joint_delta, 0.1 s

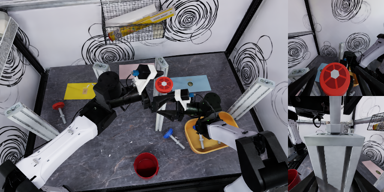R joints 15 100 43 63 -68 6, 336 -56 235, 13 99 4, 99 -13 1, 61. L joints -37 91 75 15 37 1, 333 -61 381, 30 -96 -2, -96 -30 0, 92. Camera 15 4 865, 50 1 -87, -1 -100 -1

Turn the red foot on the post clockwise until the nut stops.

R499498502481488487478 L446459454519281491501
